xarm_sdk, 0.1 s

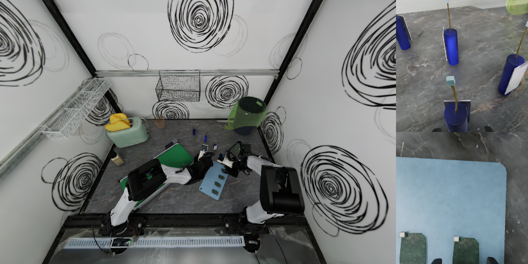R 283 -243 35, 20 50 -84, 91 -42 -3, 36. L 379 -114 64, 91 -19 -36, -22 -98 -2, 35. Camera -55 -71 801, 64 0 -77, 0 -100 0
right.set_servo_cartesian([282.9, -243.1, 35.0, -178.2, -32.4, 64.4])
right.set_gripper_position(335)
left.set_servo_cartesian([378.8, -114.2, 63.5, -176.7, -68.6, -15.5])
left.set_gripper_position(321)

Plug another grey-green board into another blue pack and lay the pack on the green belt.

right.set_servo_cartesian([283.8, -243.8, 22.3, -178.4, -31.6, 62.4])
right.set_gripper_position(342)
left.set_servo_cartesian([389.1, -113.8, 60.5, -177.8, -69.0, -14.9])
left.set_gripper_position(329)
